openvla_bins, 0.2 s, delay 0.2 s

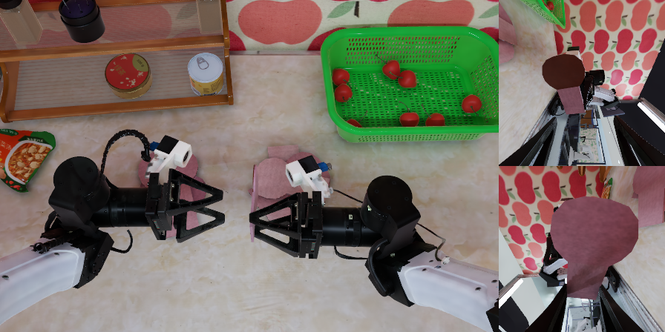R 14 87 690, -100 -1 6, 5 54 84, 43. L -50 60 681, 100 0 0, 0 -49 -87, 78. Camera 848, 0 -48 -88

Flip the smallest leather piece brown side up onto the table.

128 129 128 127 128 127 88 128 128 128 128 128 128 211
